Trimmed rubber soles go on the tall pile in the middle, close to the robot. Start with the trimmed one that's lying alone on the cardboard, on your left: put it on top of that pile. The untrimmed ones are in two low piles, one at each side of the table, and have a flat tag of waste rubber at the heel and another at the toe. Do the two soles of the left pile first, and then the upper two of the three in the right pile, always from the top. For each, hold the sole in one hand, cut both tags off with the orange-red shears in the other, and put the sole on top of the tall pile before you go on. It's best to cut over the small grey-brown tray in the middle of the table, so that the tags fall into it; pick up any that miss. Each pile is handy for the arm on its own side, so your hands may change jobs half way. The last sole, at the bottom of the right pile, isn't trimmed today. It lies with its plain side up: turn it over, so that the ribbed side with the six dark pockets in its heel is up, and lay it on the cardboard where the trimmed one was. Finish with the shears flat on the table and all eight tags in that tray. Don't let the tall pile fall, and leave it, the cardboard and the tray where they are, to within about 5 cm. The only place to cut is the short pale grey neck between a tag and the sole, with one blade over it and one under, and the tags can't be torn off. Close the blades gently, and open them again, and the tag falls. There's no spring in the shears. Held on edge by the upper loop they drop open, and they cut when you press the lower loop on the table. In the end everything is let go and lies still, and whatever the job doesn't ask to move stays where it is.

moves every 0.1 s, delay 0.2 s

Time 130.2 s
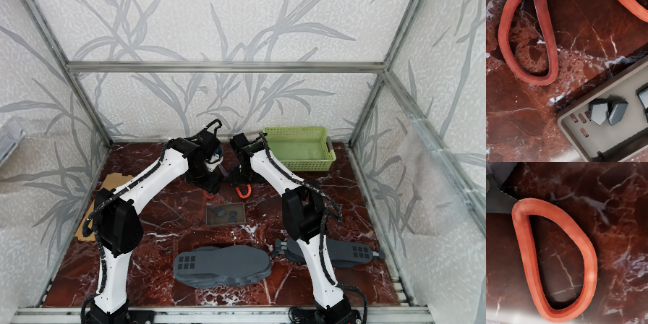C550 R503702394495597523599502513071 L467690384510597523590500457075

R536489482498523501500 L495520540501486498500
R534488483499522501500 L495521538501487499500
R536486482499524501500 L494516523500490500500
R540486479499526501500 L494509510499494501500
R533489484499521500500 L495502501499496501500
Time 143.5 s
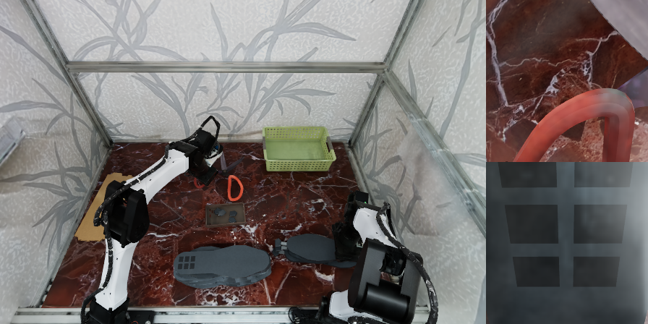C550 R580712332501600499488499401065 L461699400505592539582518445057

L518428516524508491490
L516432515526513493490
L514441515527517496490
L511453514526519499490
L512460515525520500490
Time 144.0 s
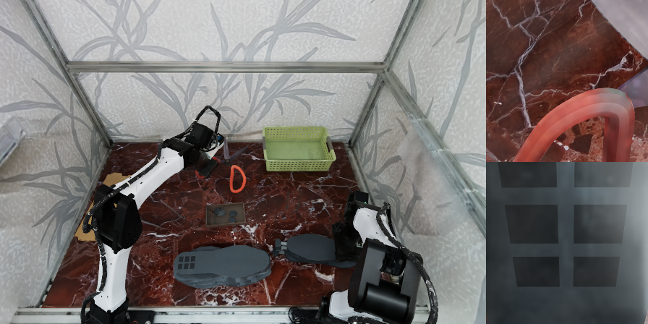C550 R580712332501600499488499401065 L464685403513584553578524443057

L512459515526521500490
L513454516527521498490
L514449516529522497490
L512446517530521496490
L510447516530521496490
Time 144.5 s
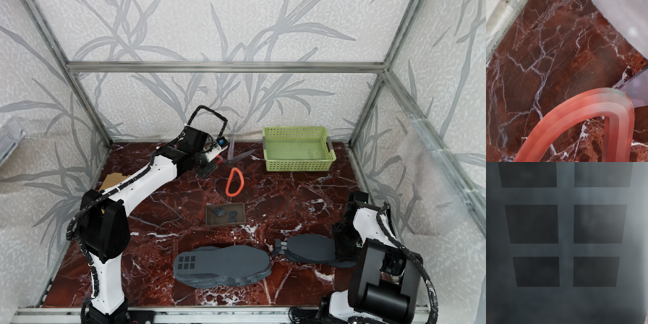C550 R580712332501600499488499401065 L467681403523574563560540431057

L510449515530521497490
L510451513530522497490
L511452511531522496490
L511452509531523496490
L512451508531523496490
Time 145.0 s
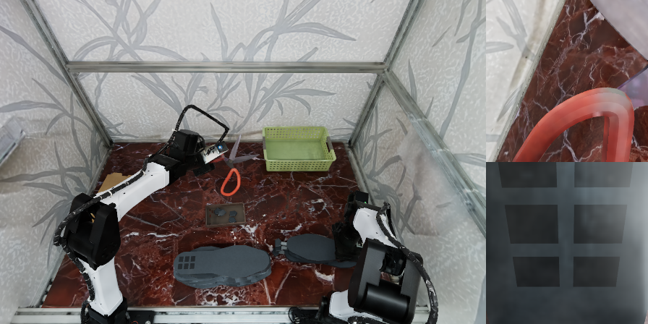C550 R580712332501600499488499401065 L468676406540559570539558429057

L512451507532523496490
L512451505532524496490
L511454502532524496490
L510455500532524496490
L510457499532524496490
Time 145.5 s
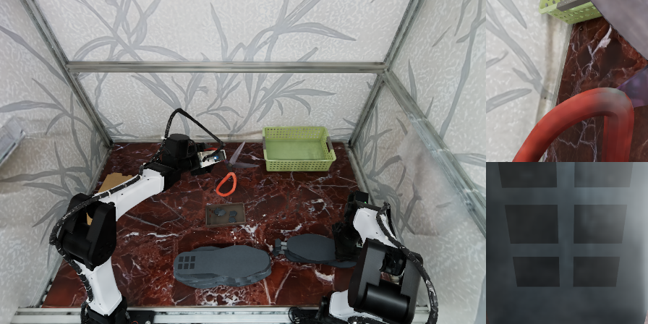C550 R580712332501600499488499401065 L470675407556545569520574436057

L510460497532524496490
R499486506 L510463497530523497490
R498472511500499500490 L510469497528522497490
R498463517500498500490 L509476497524519498490
R491469526501496500490 L507484497521518498490
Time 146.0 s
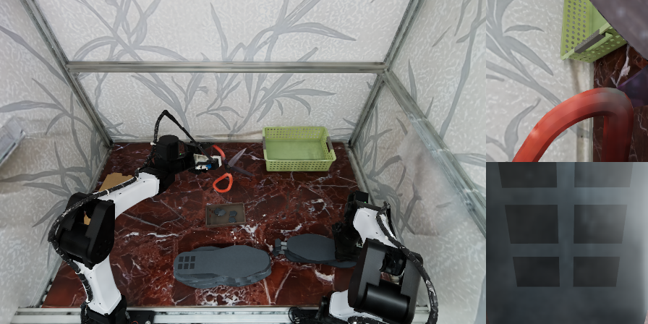C550 R580710333501600498488498401065 L472668406573528563505589454057

R482481529499495501490 L506490497519518499490
R476491530498494501490 L504492497518517499490
R476493535499495501490 L504492497519517499490
R477492538501496501490 L504490496519517499490
R478491540501496501490 L504488496520517499490
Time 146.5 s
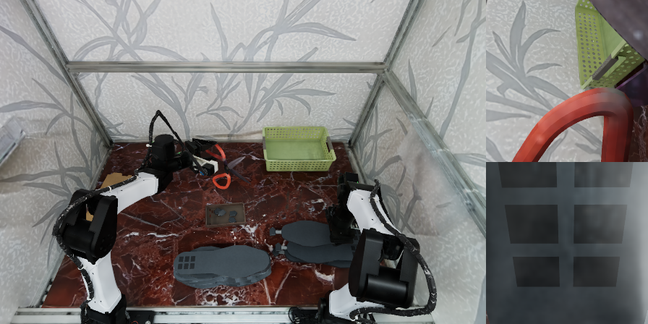C550 R574704345502600498497498400065 L473668405583519553497595470057

R477492540501495501490 L504487496520517500490
R476492539501495501490 L503485497520517500490
R475492538501495501490 L503484498520517499490
R475493537501494502490 L502487498520517499490
R475493538501493502490 L502494498520517500490
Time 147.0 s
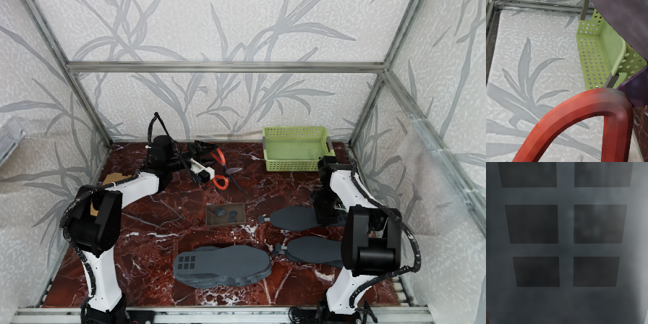C550 R566703359502600498505498400065 L474669404590515542491598484057

R476494537500493502490 L501499497519517500490
R475495537500491502490 L501511497519517500490
R475496535500489502490 L500519497518516500490
R477497530500488502490 L499523498517515500490
R481497522499489502490 L498519498514513500490
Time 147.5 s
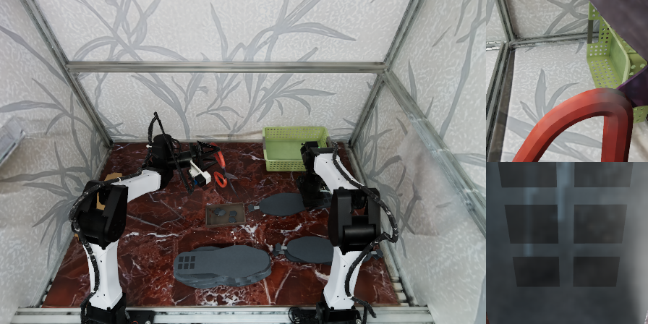C550 R557703375502600499515499401065 L476672404595510528488599503057

R485497518499489503490 L498512499513510499490
R487497515499490503490 L498507499511508499490
R488497514500490503490 L497505500509506498490
R488497511500491502490 L497509501507505499490
R489496510500492502490 L496512503505504499490
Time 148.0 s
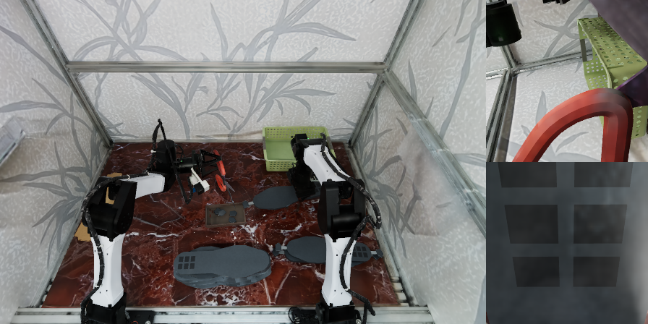C550 R551705385502600499527499404065 L476681402598509518488598517057

R490496510500492502490 L496514504504503499490
R491496510500493503490 L495516505503502500490
R491496509500493503490 L495518506
R491496508500494503490 L494519507
R492496506500495502490 L494518508
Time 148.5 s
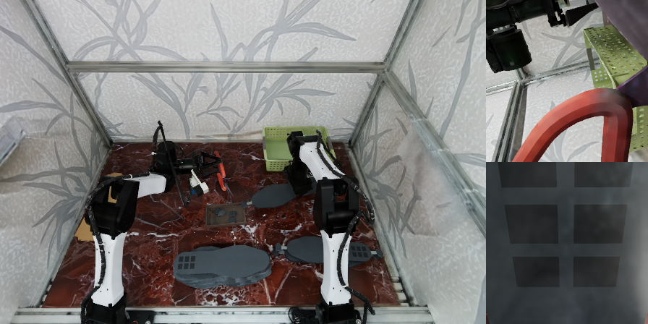C550 R549705389502600499533498406065 L477682401599507513491597522057

R493496504500496502490 L494517508
R494495502500497502490 L494516509
R495495502500497503490 L494515509
R495495503501497503490 L493514509498498501490
R495495503501498503490 L493514509498497501490
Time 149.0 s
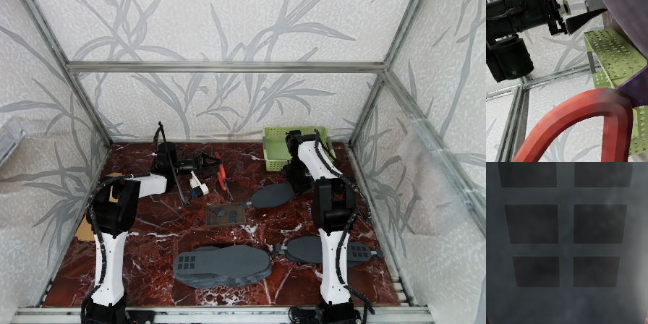C550 R548706390502600498536497407065 L477683401599506512491597524057

R496496503 L493512508498497501490
R497497502 L494509506498498500490
R498499500 L496504503
L497503502
L498503501
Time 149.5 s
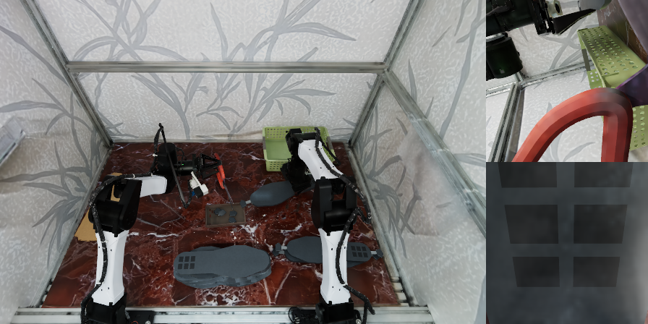C550 R547704391500600499537499407065 L476686402599507513490597523057

L498502501
hold
hold
hold
hold
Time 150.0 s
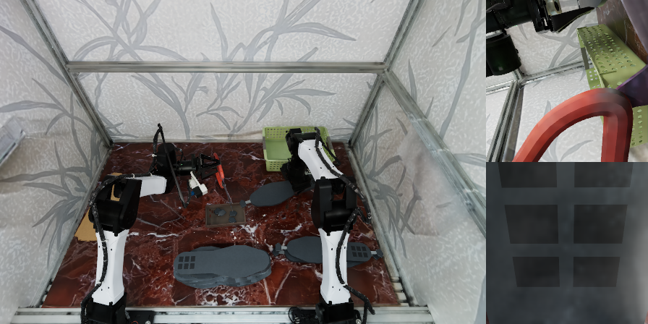C550 R547704391500600499537499407065 L475686403599507513490597523057

hold
L501500499
L501500499
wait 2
R485501501
R471500503
R471500504
R469498509
R474495512
R481495512501503500490
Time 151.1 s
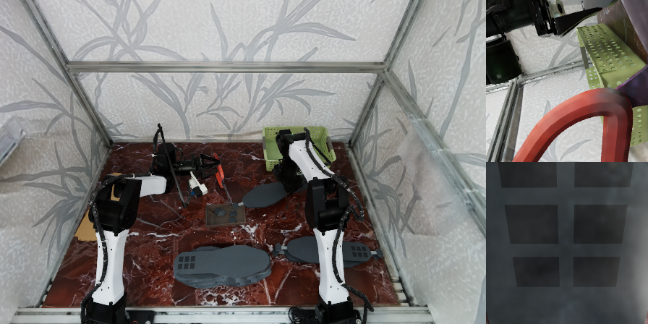C550 R538706390500600498541498409065 L475686403599507513490597523057

R486496510501503500490 L501503500497500499490
R487498507 L500505501495500499490
R491498507 L499509503491500497490
R496499505 L498512505488500495490
R500499501 L498512506488500495490
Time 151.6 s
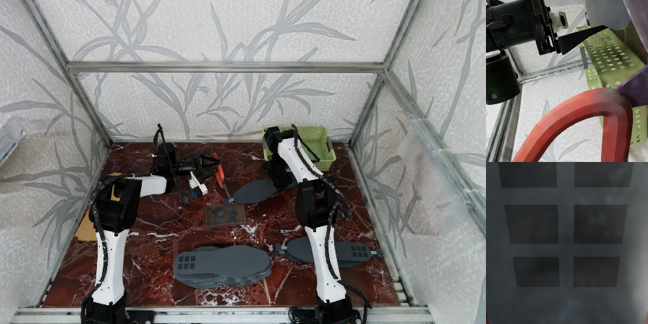C550 R530706395500600499540500408065 L475687403599507513491598519057

R502498501 L497508507490500495490
R501498502 L497504507492500495490
R501498502 L497504506493499496490
R502499502 L499505505495499498490
R502499502 L499505504497499499490
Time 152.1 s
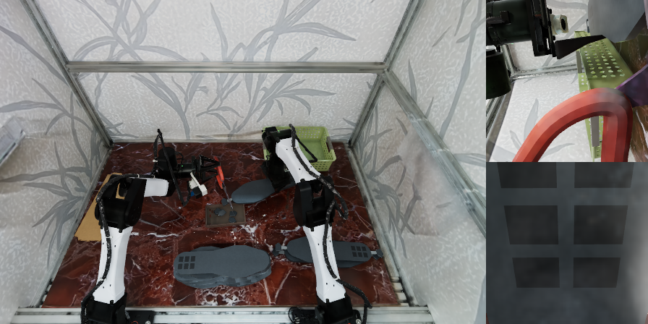C550 R529706395500600498540498408065 L475691404599503511496600507057

R502500502 L500506504497499499490
R502500502 L500506504497498499490
R503500502 L500507504497498499490
R503500502 L500507504497498500490
R503500502 L500508504497498500490
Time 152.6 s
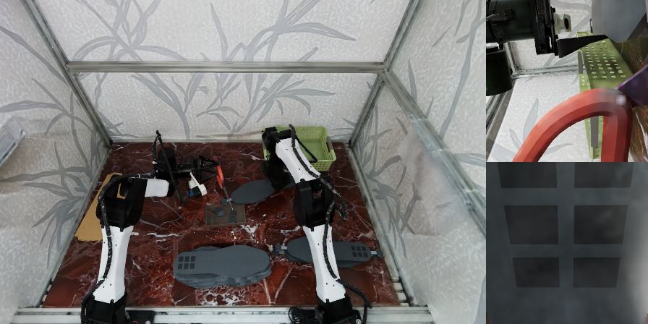C550 R529707395499600498539498408065 L474691404599502511498600507057

R504499502 L501508504497498500490
R503499502 L501508504497498500490
R503499502 L501508504497498500490
R503499502 L500509504497498500490
R503499502 L500509504497498500490
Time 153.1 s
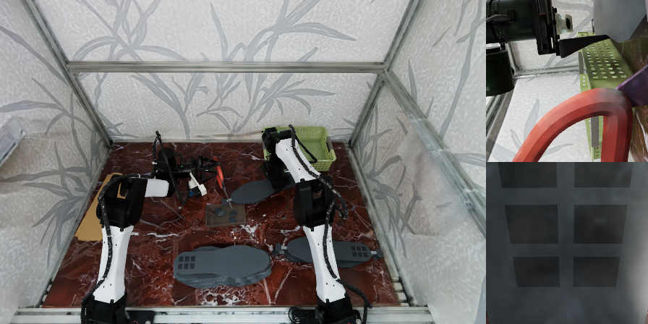C550 R529707395499600497539498408065 L474691404599501511498600507057

R503498503 L500508504497498500490
R501496503 L500502501
R500496502 L501490498
R499496502 L501484497504502499490
R499496501 L501484496504502499490
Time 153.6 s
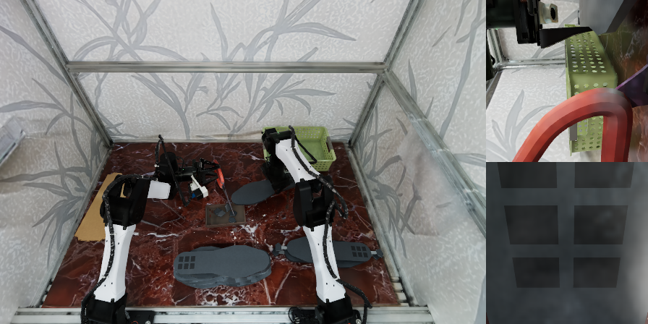C550 R530708395500600498539498408065 L474698406599503515497600500057

R499496501 L501484497504502499490
R499496501 L501485497504502499490
R499496501 L501485497504502499490
R499496501 L501485497504502499490
R499496501 L501486497504502499490
R499496502 L501489497503502499490
R499496501 L501494497
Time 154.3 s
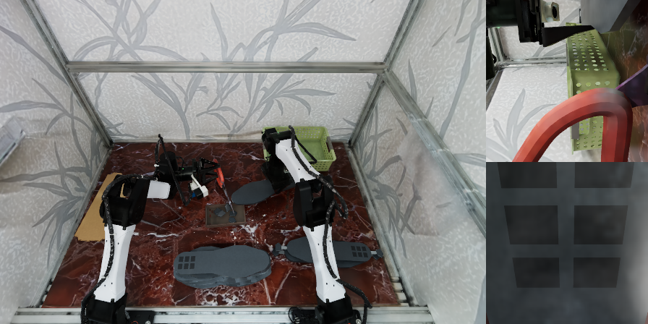C550 R530708395500600498539498408065 L474696406599503515497600502057

R499497501 L501499498
L501501498
L500502499
L500502499
L500502500
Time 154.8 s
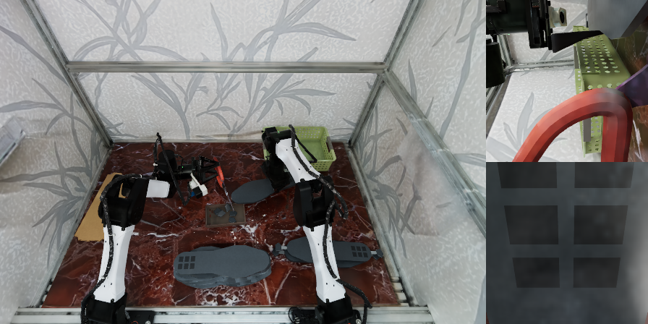C550 R529707395500600499539499408065 L474694406599502513498600505057

L500502500
L500502500
L500502500
L500502500
L500502500
R511496490499497500490 L501494498504500503490
R522492480499494500490 L502486495508500504490
R523492479499494500490 L502485495509500505490
R523495479501489500490 L497477493512499505490
R519502478502484500490 L491475492513499506490
R517509470500479500490 L489491490510499505490
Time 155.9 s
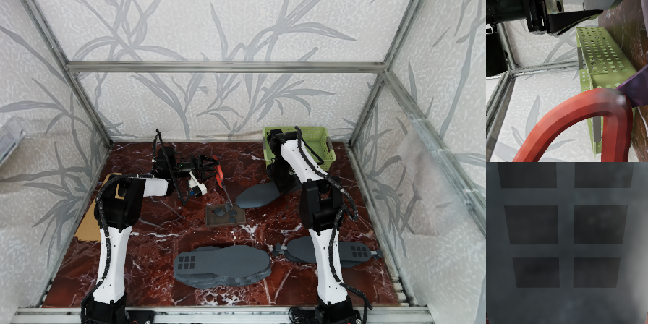C550 R535702389500600498542499409065 L474688404599503513495599513057

R517509470500477500490 L489506490508499504490
R512507485502460500490 L491516494504499503490
R507507496502444500490 L494518497
R503508503502431500490 L495514502
R502510502500424499490 L495513504499497502490
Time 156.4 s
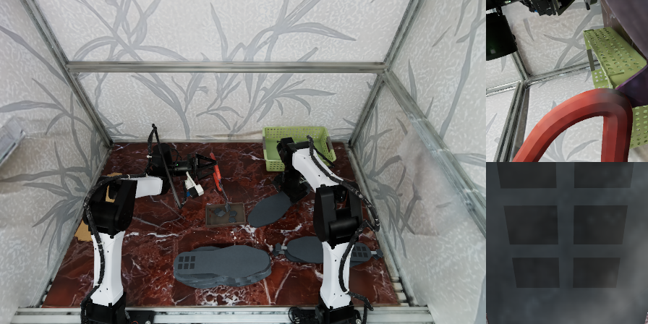C550 R540702378500600498571499429065 L473684400599505512492597523057

R503510499499421498490 L494512504499497502490
R503509499499419498490 L495512504498497502490
R504509499499418498490 L495510504498497501490
R504509499499418497490 L497508504498498501490
R504509499499418498490 L499506502
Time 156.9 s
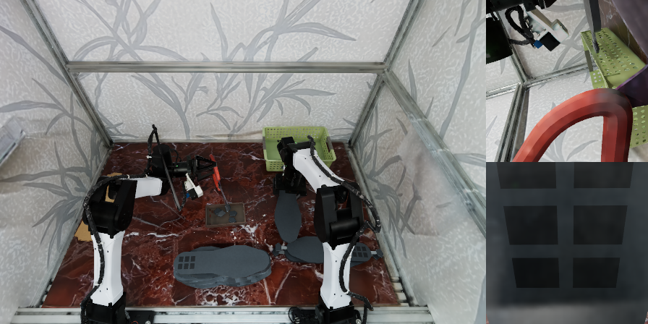C550 R539702381500600500599500514065 L471685400599506513491597524057

R504509499499418498490 L501505501
R504509499499417498490 L501505501
R504509499499417497490 L501505501
R495509500499432498490 L501504501
R486509501499447498490 L501504501
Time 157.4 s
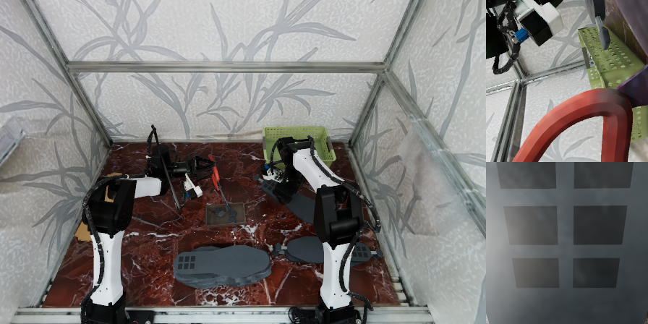C550 R537702381500600500544500590065 L471685400599507513490597524057

R479509502499459498490 L501504501
R473509503499465498490 L501503501
R474513502497470498490 L500502501
R479518500496474497490 L501502501
R485520498494479497490 L501502501
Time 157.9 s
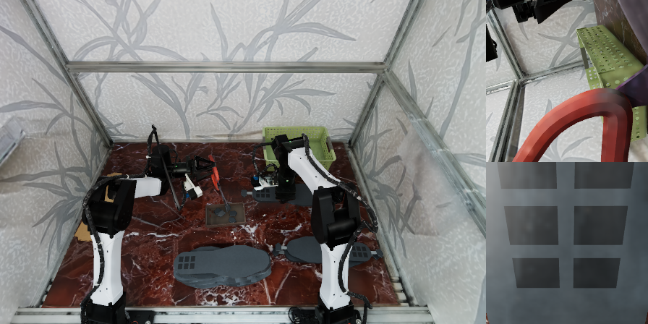C550 R529699382498600505493495600065 L471686400599507514490597523057

R491519497494485497490 L501502501
R492517498495488497490
R493517497495489497490
R491518496494488497490
R491519497494488497490 L500498501
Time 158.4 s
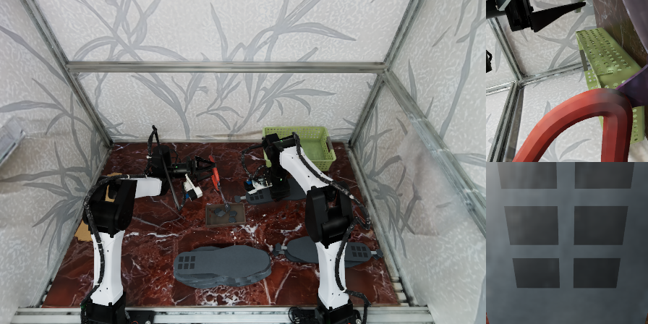C550 R524700383498600505477495597065 L471687400599507513490597522057

R491519497494488497490 L500497501
R492519496495490497490 L500497500
R495519496495492497490 L500496500
R497518496495494497490 L500496499
R500518496495496497490 L500496499
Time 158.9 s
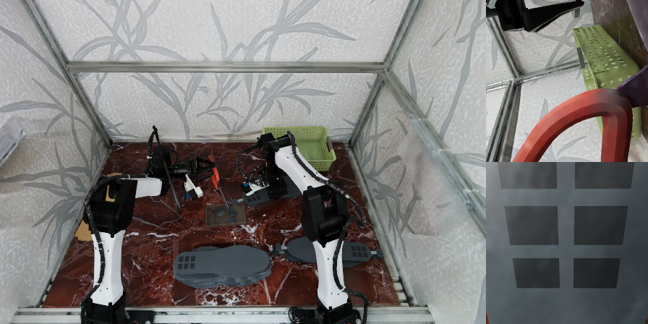C550 R521700383498600505466495594065 L471688401599508514489597522057

R500519497495497497490 L500496499
R500519497495497497490 L500496499
R500519497495498497490 L500496499
R500516497495498497490 L500496499
R500509497497499498490 L500496499
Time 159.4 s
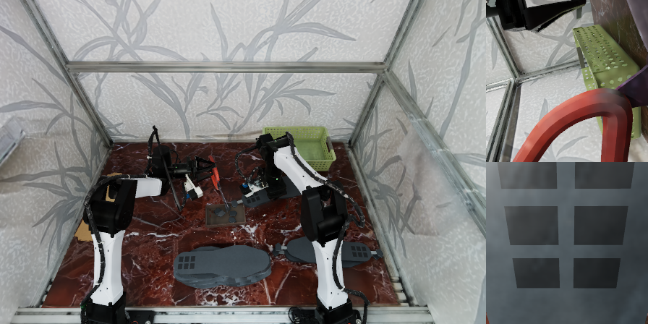C550 R520701383499600504464496593065 L471688401599508514489597522057

R501502498 L500497499
R501498499 L500497499
R501498499 L500497499
R501498499 L500497499
L500497499
L500497499
L500497499
R487498502 L500497499
R474498504 L500497499
R465499509 L500497499
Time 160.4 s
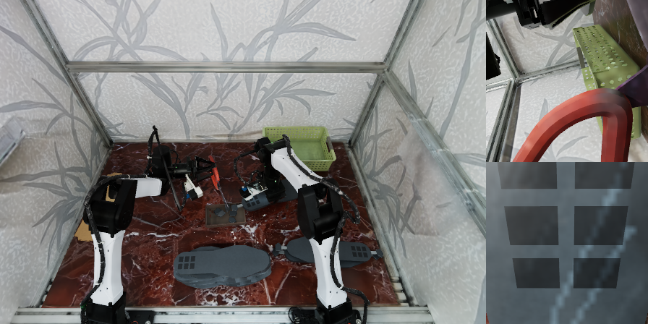C550 R520705382501600500462500593065 L471688401599508514489597522057

R465506510 L500498499
R478510506497503500490
R486509505497503500490 L501501500497500499490
R491507505496503500490 L500503502495500498490
R493507505497503500490 L499508504490500496490
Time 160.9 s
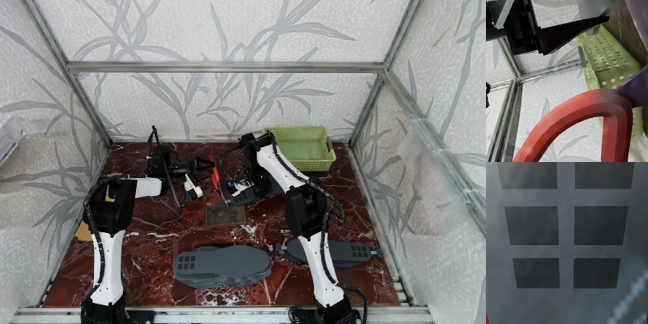C550 R508703386501600503459497591065 L471687401599507514490597523057

R496509501497503500490 L498513505488501495490
R499511495496502500490 L498517506486501495490
R498510495497502500490 L498519505486501496490
R498510496497502500490 L499520505487500497490
R498511496497502500490 L499519504489499498490
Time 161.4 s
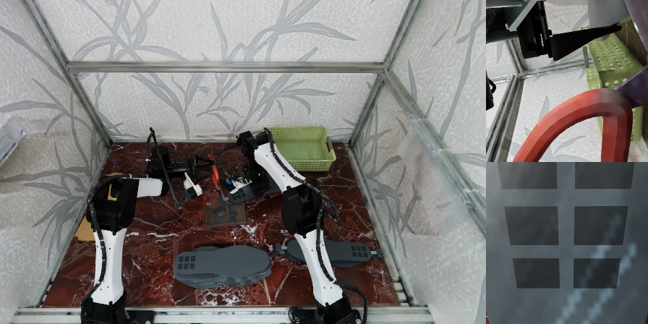C550 R507703388501600503461498592065 L470687402599503513495599515057

R498511497497501500490 L499519504492498499490
R498511497497501500490 L499519503494498500490
R498512497497501500490 L500519503495498500490
R498512497497501500490 L500519503495498500490
R499511497 L500519504494498500490
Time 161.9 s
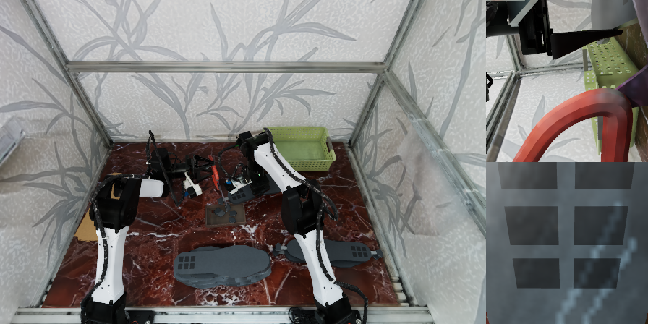C550 R507704388501600502461498592065 L470688402599501511498600509057

R499510498 L499519504494497501490
R500508500 L499518505494497501490
R500507501 L499518506494496501490
R500507501 L499518506494496501490
R500506501 L499517506494496501490
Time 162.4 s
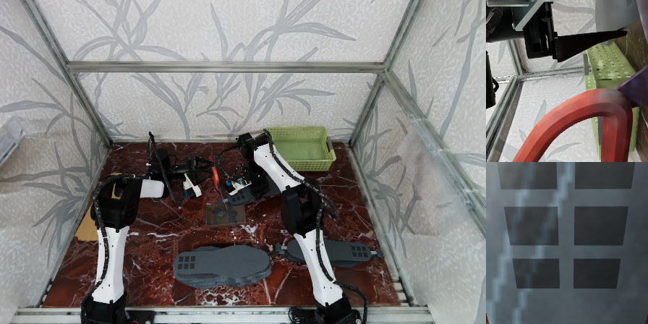C550 R507705387500600500462500592065 L470689402600501510499600510057

R500504502 L499515506495496501490
R500503502 L499514505495496501490
R500501502 L499512505495497501490
R500501502 L499512505496497501490
R500501502 L499512505496497501490
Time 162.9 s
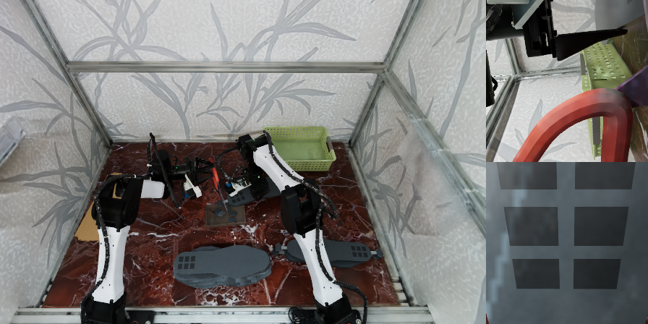C550 R507706387501600499462501592065 L470691402600501510498600508057

L499511505496497501490
L499510504496497501490
R500498501 L499509504496497500490
R500498501 L499509503497497500490
R500498501 L499509503497497500490
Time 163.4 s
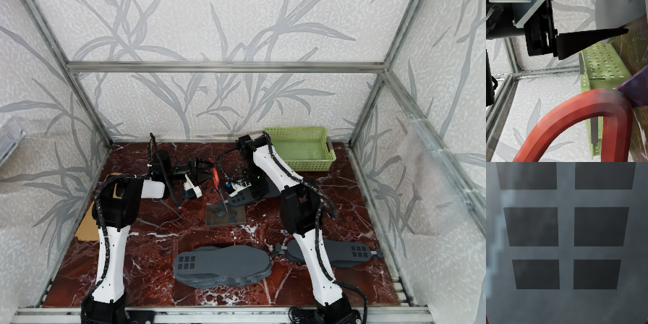C550 R507707387501600499462502592065 L470691402599501510498600508057

R500498501 L499508503497498501490
R500498501 L500508503497498501490
R500498501 L500508503497498501490
R500498501 L500508502497498501490
R500498501 L500508502497498501490
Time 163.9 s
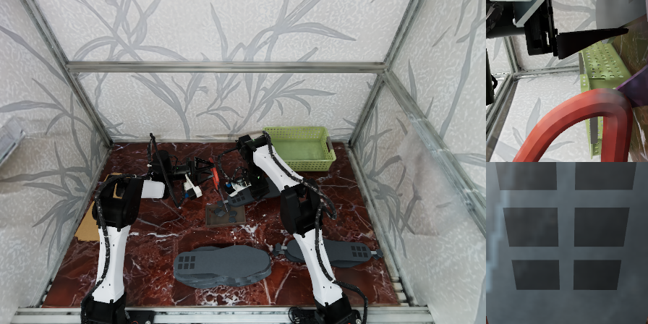C550 R507707387501600499462502592065 L470691402599501510498600507057

L499508502498498501490
R501498500 L499506499
R502498498 L500492494503503499490
R502498497 L501482492506505498490
R502498497 L501483492506505498490
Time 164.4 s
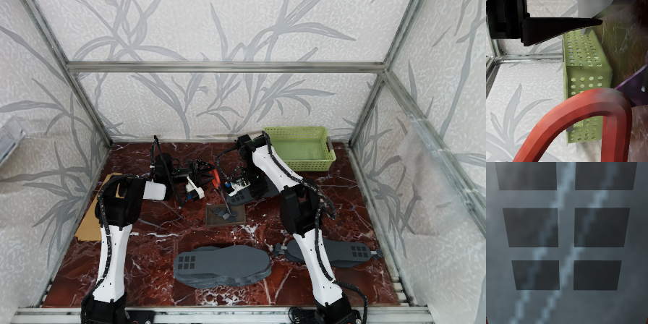C550 R506707388501600501461499592065 L470698405599504517496600499057

R501498497 L501483493506504498490
R501498497 L501484493505504498490
R500498497 L501484494504504499490
R500498497 L501485495504504499490
R499498498 L502486497503503499490
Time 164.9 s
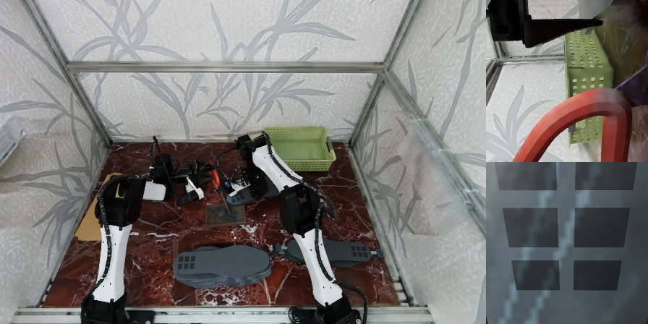C550 R506707388502600500461500592065 L470698404599503516497600501057

L502488498503502499490
R499498499 L501491500
R499499500 L501494501
L501497501
L501499502
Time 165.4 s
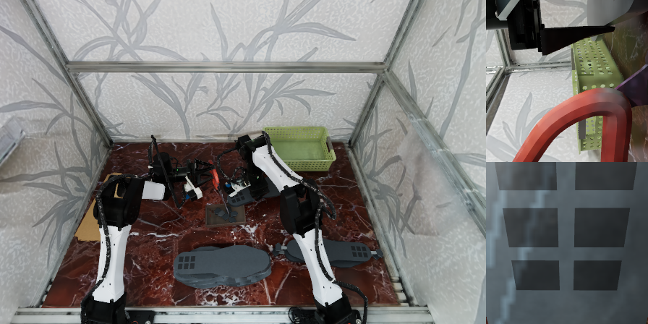C550 R506707387502600500461501592065 L470695403599502513498600504057

L501499502
L501499502
R507487496 L502492500504499502490
R515474492501501500490 L502485497509499504490
R518469491 L502482497510499504490
R520453483502503500490 L497478496512499505490
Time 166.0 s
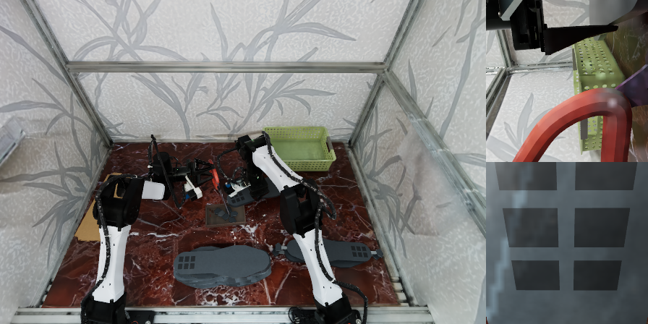C550 R507707386502600498461502592065 L470692403599502513497600507057

R520446474502504500490 L492481496511498506490
R516449465500504499490 L492498495507498506490
R512454464500504498490 L493512495503499505490
R508463467500505498490 L492526495500498504490
R497478465499506497490 L493528497497498503490
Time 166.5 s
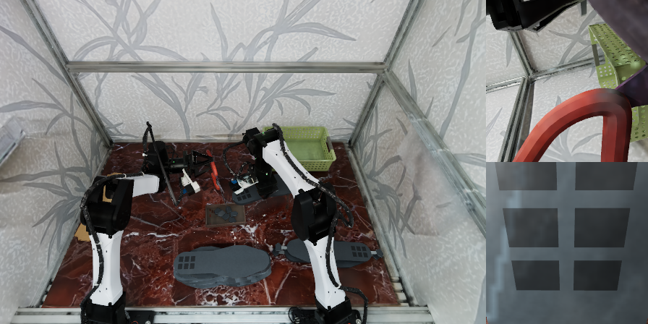C550 R513690378500600501465499594065 L469680401599504513493597524057

R486488462499506497490 L495523498497499502490
R479492461500507497490 L495520501497498502490
R476494464501508497490 L495520501496497502490
R476494467502509498490 L495520501496497502490
R477495469503510498490 L495520501496497502490
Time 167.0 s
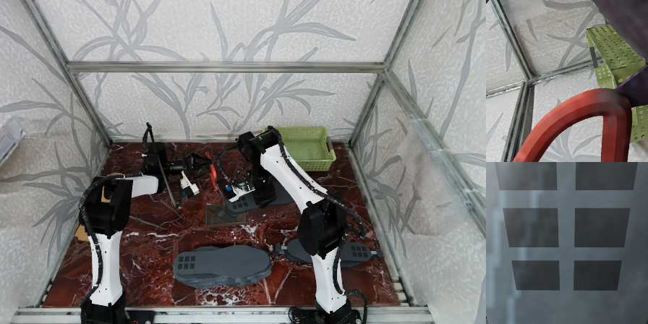C550 R508682363502600498469502595065 L469682400599505512492596526057

R477497469503511498490 L495519502496497502490
R476497470504511498490 L496516503496497502490
R475497472504511498490 L496513504497497501490
R474497472504511498490 L498510503497498501490
R474497472504511498490 L500507501
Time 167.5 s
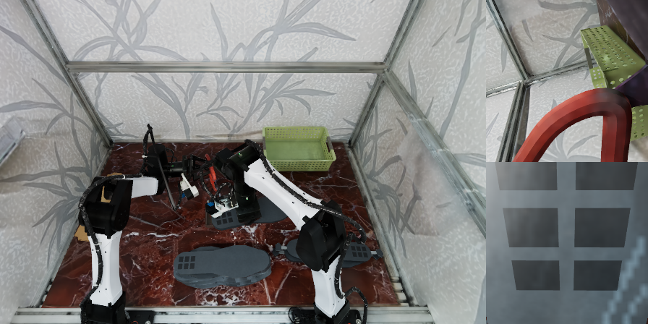C550 R497681348504600498476503597065 L468684400599506513491596525057

R475497471504511498490 L502505500
R476497471504511498490 L502504499
R476496470504511498490 L502504499
R476496471504511499490 L502504499
R474496472504511499490 L502504500
